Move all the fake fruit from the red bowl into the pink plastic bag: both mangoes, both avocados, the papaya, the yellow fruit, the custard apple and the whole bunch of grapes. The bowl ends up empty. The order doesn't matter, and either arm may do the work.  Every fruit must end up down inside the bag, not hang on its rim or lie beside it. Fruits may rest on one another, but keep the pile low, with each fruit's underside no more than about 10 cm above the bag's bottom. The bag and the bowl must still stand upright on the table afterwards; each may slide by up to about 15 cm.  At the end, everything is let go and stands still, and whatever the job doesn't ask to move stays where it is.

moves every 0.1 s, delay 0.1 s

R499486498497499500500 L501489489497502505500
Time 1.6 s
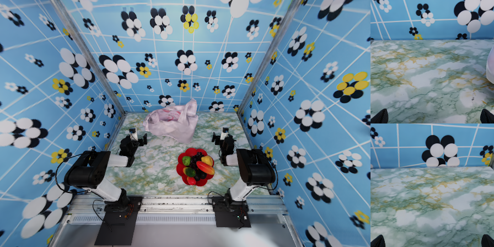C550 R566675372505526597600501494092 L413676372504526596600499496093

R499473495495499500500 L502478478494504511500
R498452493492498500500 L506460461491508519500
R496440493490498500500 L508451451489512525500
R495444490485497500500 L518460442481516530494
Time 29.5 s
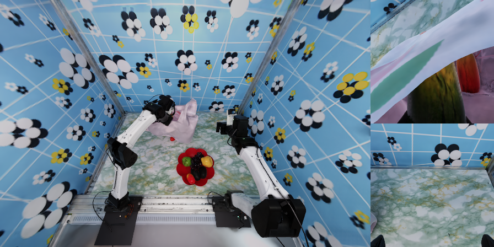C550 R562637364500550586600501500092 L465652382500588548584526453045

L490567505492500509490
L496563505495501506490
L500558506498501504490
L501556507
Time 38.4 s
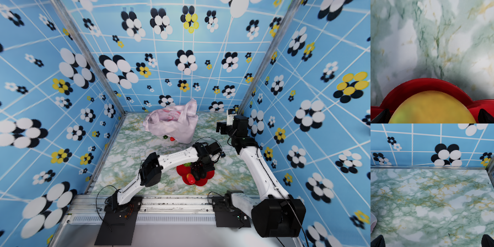C550 R562637364500550586600501500092 L539687318533594511517505402088

hold
L500498500
hold
L500498500
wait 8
L500499500500500500460
L500498500500500500460
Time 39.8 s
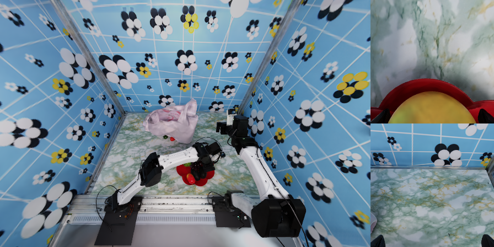C550 R562637364500550586600501500092 L539688318533594511517505402079

L500498500500500500460
L500499500500500500460
L500498500500500500460
L500498500500500500460
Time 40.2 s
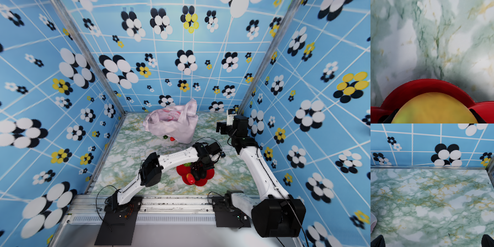C550 R562637364500550586600501500092 L539688318533594511517505402068

L499488500501500499490
L498478500501500497490
L496459499502500496490
L494440498503500494490
L490420499504500492490
L487407500505499490490
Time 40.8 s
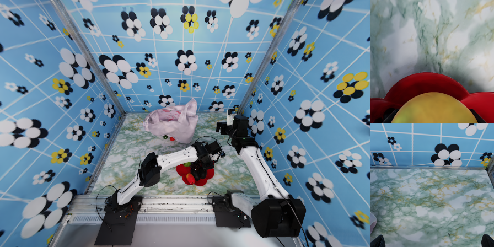C550 R562637364500550586600501500092 L538683318534593511517505402068

L472410507506497492490
L456420514506495496490
L437438522506493502490
L423453532507491506490
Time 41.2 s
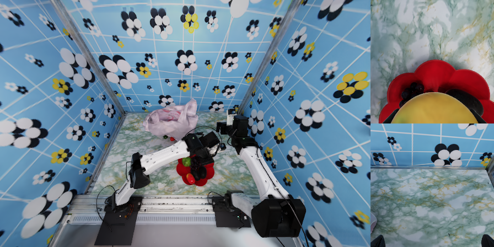C550 R562637364500550586600501500092 L532657319542589516520508402068

L415464534508490509490
L415468533509491510490
L418466531509492510490
L419465531510492509490
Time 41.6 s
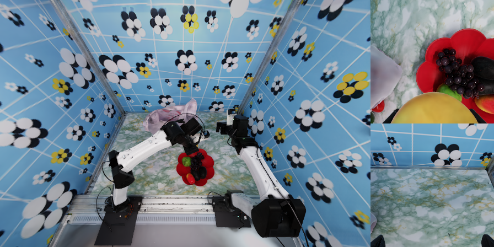C550 R562637364500550586600501500092 L509645330535590525531514406068

L418465532510492509490
L417467531510492510490
L424469538511492510490
L431471545512491509490
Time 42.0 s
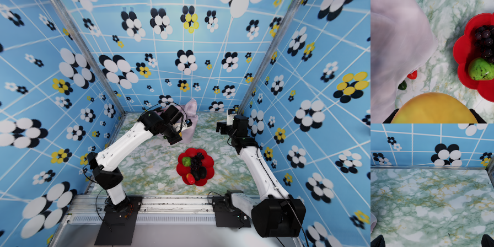C550 R562637364500550586600501500092 L485634342527589536541523412068

L448474550512492507490
L462477553512493506490
L478488546510496506490
L487499539507497507490
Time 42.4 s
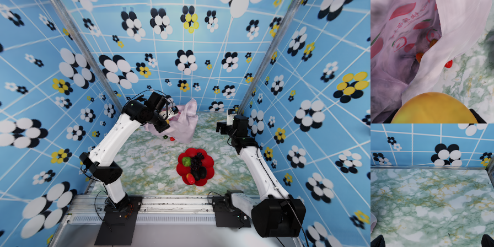C550 R562637364500550586600501500092 L469625358520585549550534421068

L492503523504499506490
L494499514503499504490
L494496507503500503490
L493495506503499503490
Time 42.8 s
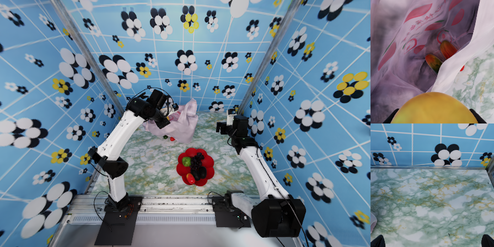C550 R562637364500550586600501500092 L469626364517585551550537422068

L494498506502500503490
L494498506502500503490
L495499505502500503490
L497501503
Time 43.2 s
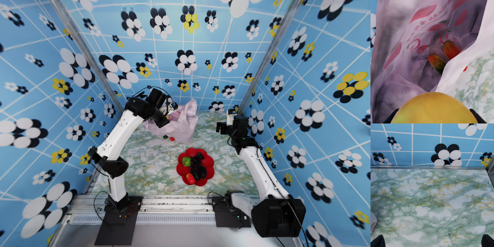C550 R562637364500550586600501500092 L468625365516584552550539423068

L499501501
hold
hold
hold
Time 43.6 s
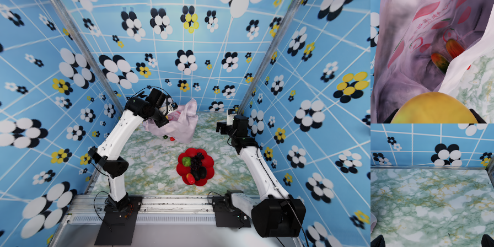C550 R562637364500550586600501500092 L467625365514584553549541423068

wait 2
L509508508499501495490
L516514517498502491490
L528524530497504486490
L537531538496505481490
L547537539495507478490
L555538536494508475490
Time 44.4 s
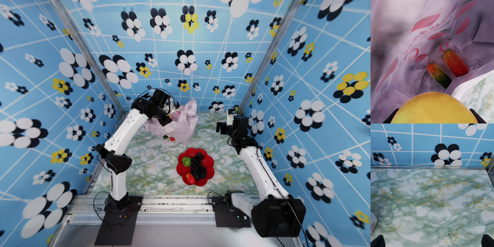C550 R562637364500550586600501500092 L472634373522584549551533420068

L560539521491507476490
L564541507488507479490
L563541492486506482490
L564541482485506485490
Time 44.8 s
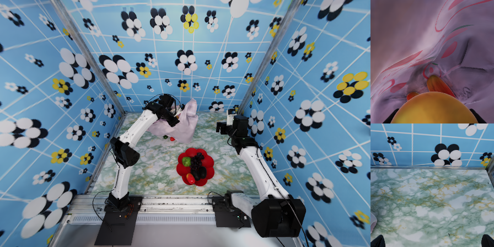C550 R562637364500550586600501500092 L486650381538584539551516415068

L560541478485505487490
L552545480484504489490
L536548486486502493490
L523550491487501496490
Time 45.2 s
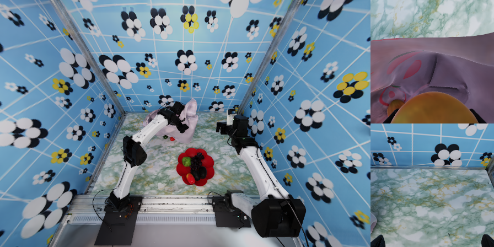C550 R562637364500550586600501500092 L502664375546585525547500412068

L513548494490501499490
L509545496492501499490
L508543496492501500490
L508543496493501500490
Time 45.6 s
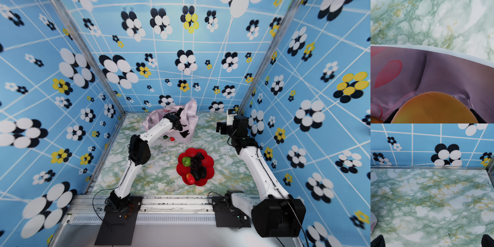C550 R562637364500550586600501500092 L505679374544588517547493412068

L508537497494501500490
L507530496495501499490
L507518496496501498490
L507509495497501498490
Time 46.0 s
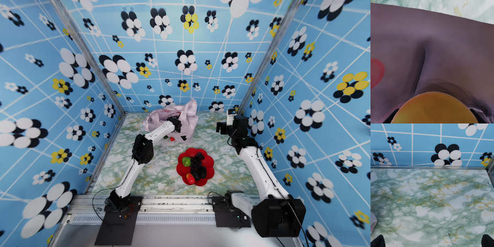C550 R562637364500550586600501500092 L505690374541590512547491412068

L506505495497501498490
L506503495497501497490
L506502495497501497490
L506502495498501497490
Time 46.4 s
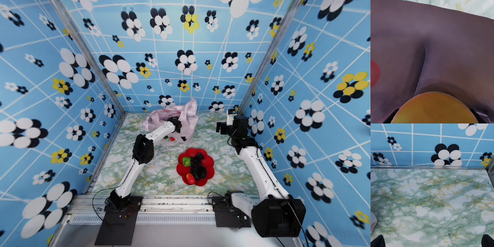C550 R562637364500550586600501500092 L505692374541590512547490412068

L506502496498501498490
L504502497
L503503497
L502501498
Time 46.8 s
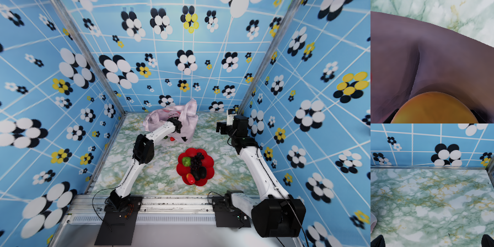C550 R562637364500550586600501500092 L506692373543590510546488412068

L501498500
L500497501
L499497501
L500497501
L499497501
L500497501
L500497501
L499498501
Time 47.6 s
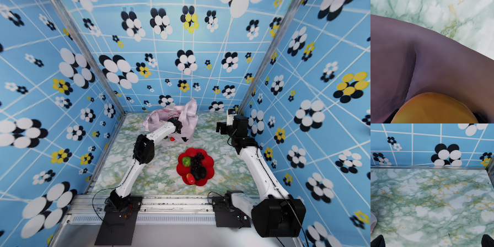C550 R562637364500550586600501500092 L506692372543590510546487412068

hold
hold
hold
L499500499500500500518
L499500499500500500518
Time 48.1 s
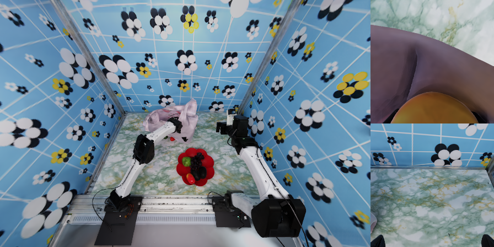C550 R562637364500550586600501500092 L507692373543590510546488412068

L499500499500500500516
hold
hold
hold
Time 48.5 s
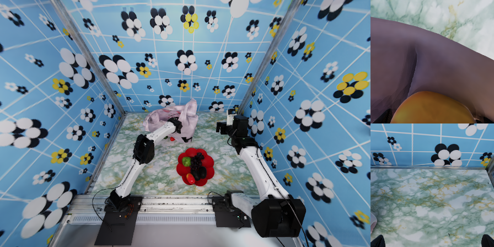C550 R562637364500550586600501500092 L506693372543590509546487412084

L500487501502500498500
L501475502503499497500
L501456502505499495500
L502438503508499493500
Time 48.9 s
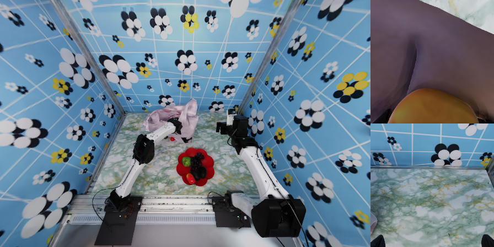C550 R562637364500550586600501500092 L506693372543590509546487412084

L499422504510499492500
L497415504511498492500
L484415509514497494500
L472418513516496497500
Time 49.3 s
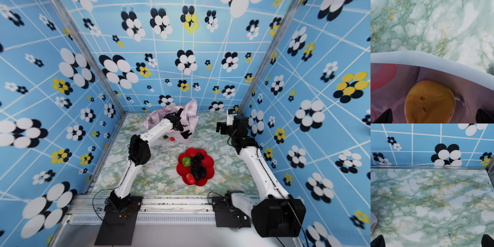C550 R562637364500550586600501500092 L507674373548586517546492411084

L454423519518495502500
L442429525520494506500
L440430516519493507500
L443428502517492508500
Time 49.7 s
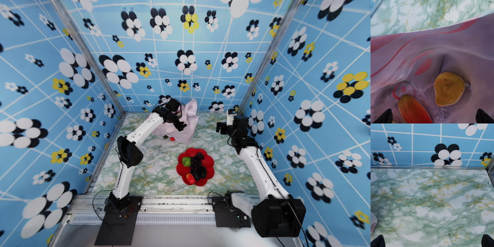C550 R562637364500550586600501500092 L495653378548581532551504414084

L457430474510491507500
L468435452504490506500
L484456433495488507500
L494476421488485509500
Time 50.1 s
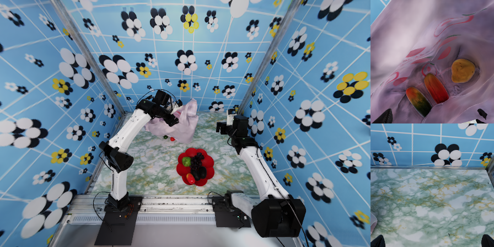C550 R562637364500550586600501500092 L482633372541580544557515419084

L508503423485483510505
L516522430485482511505
L523536443488481510500
L528541453491481509500
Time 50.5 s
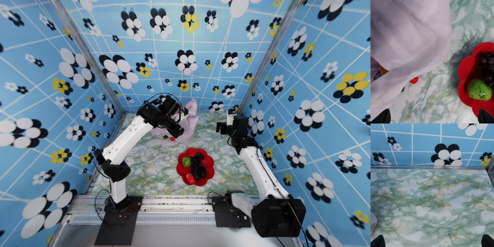C550 R562637364500550586600501500092 L490632347531588535563509423088

L533541462495482507500
L538540467497483505500
L542547471497484505500
L544551472497484506500
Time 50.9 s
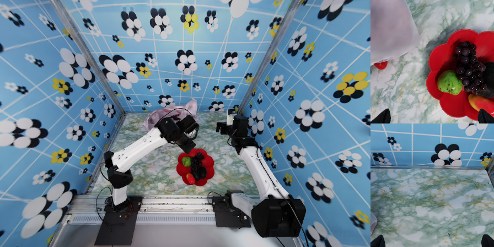C550 R562637364500550586600501500092 L502643329522593530570507429088

L540547476498485506500
L537538479500486504500
L527525486501488503500
L518516490502489503500
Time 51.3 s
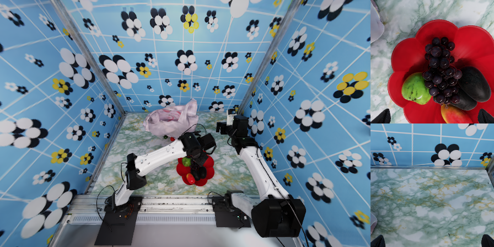C550 R562637364500550586600501500092 L516659318514595527576507435088

L507509497503492503500
L499507502503494504500
L495505504503496504500
L494505505503497505500
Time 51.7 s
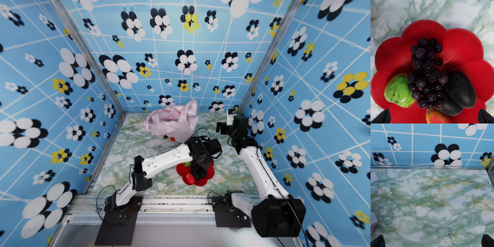C550 R562637364500550586600501500092 L521661316514595527580505440088

L495505505503498505500
L495505505503498505500
L497504504502499504500
L498503503
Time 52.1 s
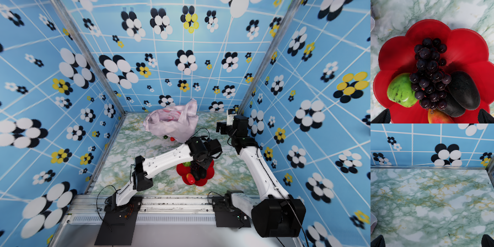C550 R562637364500550586600501500092 L520662316511595529581508441088

L499501501
hold
hold
hold
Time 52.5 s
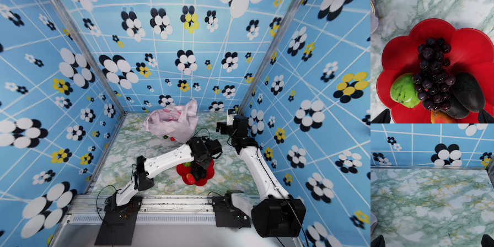C550 R562637364500550586600501500092 L519662317509595530581511442088

hold
L502510503499500501500
L502521506498499502500
L503534509497499504500
L504544512496499505500
L503548512496499504500
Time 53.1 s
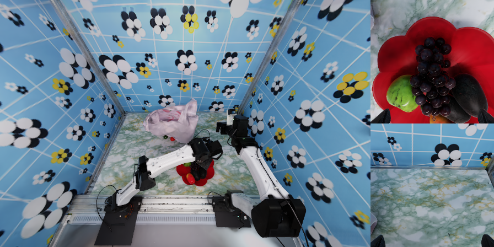C550 R562637364500550586600501500092 L520667317507596529581512442088

L501547513496500503500
L501541511497500501500
L505535510
L506530508498502498500
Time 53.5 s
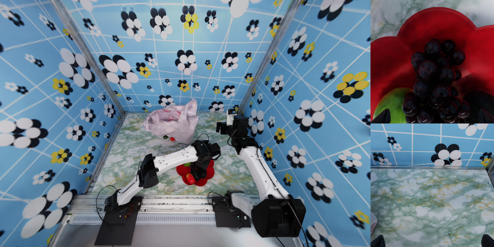C550 R562637364500550586600501500092 L519680321501596527581515444088

L506527507498502498500
L504520505498502499500
L503514503498502499500
L501510500497502499500
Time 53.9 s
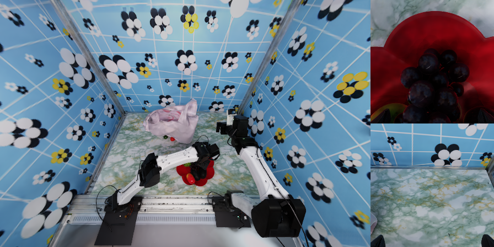C550 R562637364500550586600501500092 L521686323502596527581515444088

L500509500497502500500
L498509499497501500500
L498508499497501500500
L498507499
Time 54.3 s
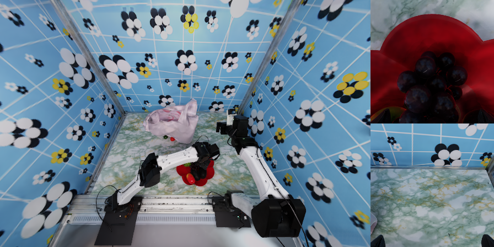C550 R562637364500550586600501500092 L521687323502596527581514443088

L500503500
hold
hold
hold
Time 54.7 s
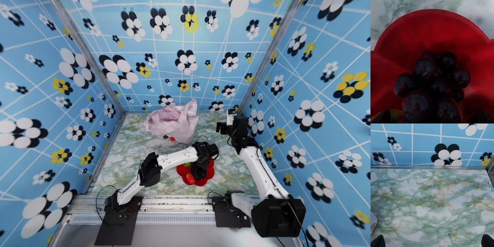C550 R562637364500550586600501500092 L521688323503597525581513442088

hold
hold
L499500500500500501460
L499500500500500501460
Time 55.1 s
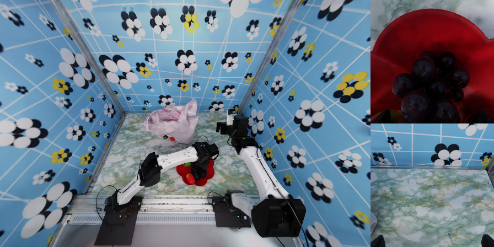C550 R562637364500550586600501500092 L521688323503597525581512442083

L500499500500500500460
L500499500500500500460
L500499500500500500460
L500489499501500499490
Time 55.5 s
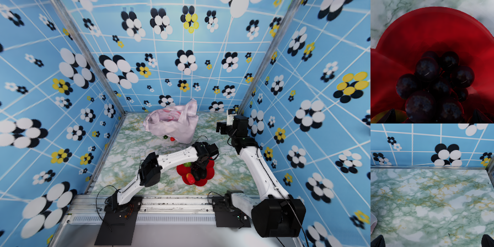C550 R562637364500550586600501500092 L521688323503597525581513442077

L500479498502501497490
L500460497504501494490
L500442497506501490490
L499422497507501487490
L500409495509501485490
L497405495509501484490
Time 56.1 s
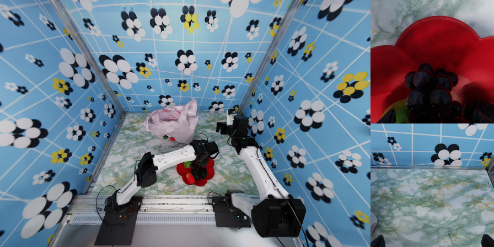C550 R562637364500550586600501500092 L520679323507596527581510442077

L495406496510501485490
L476412503509499488490
L460417511510498491490
L440427519509495495490
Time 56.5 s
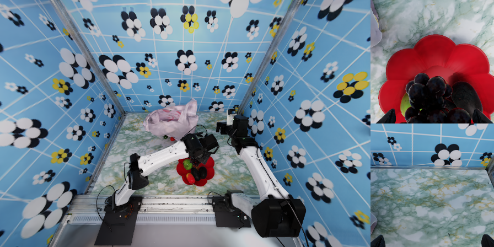C550 R562637364500550586600501500092 L519657322520593532581503442077

L427436527509493498490
L420447530508492501490
L421452529508493503490
L423454527508494503490
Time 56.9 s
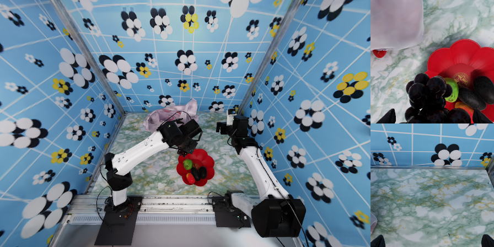C550 R562637364500550586600501500092 L499639330519590538586504449077

L424454526508495502490
L430456534510495501490
L436458541511496500490
L455464545511497497490
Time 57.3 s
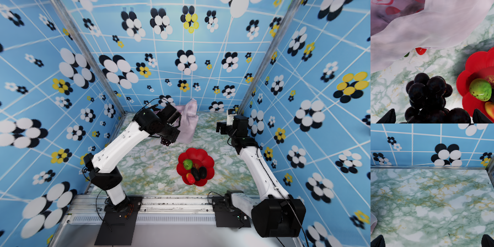C550 R562637364500550586600501500092 L476630342512589544590509457077

L470467546511499495490
L487475539510501495490
L498485534508502495490
L504490520506503496490
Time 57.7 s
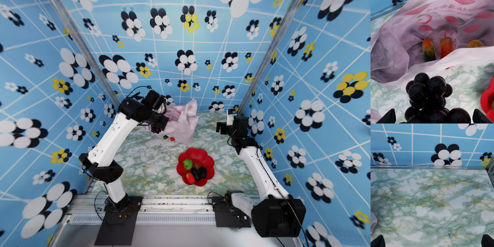C550 R562637364500550586600501500092 L463623357510585551593511464077

L506487512506503496490
L506483507507502495490
L505482506507501495490
L504484506506501495490
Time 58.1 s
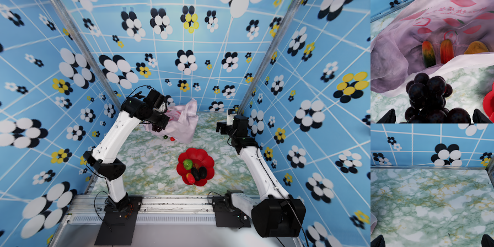C550 R562637364500550586600501500092 L464624359512586551592511461077

L504484506506501495490
L503485505506500496490
L502489503504500497490
L501493501503500498490
